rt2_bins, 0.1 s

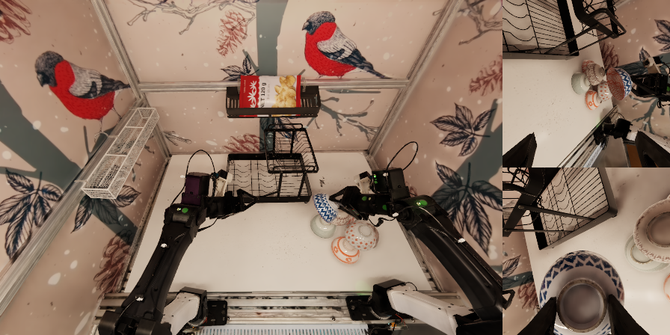R 273 -181 235, 51 50 -70, -24 -70 -67, 44. L 265 129 258, 35 -81 -47, -23 -56 80, 91. Camera -107 112 855, 66 -1 -75, -3 -100 -2

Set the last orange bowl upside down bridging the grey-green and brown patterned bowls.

0 128 121 126 114 128 128 255 128 128 128 128 128 128 0
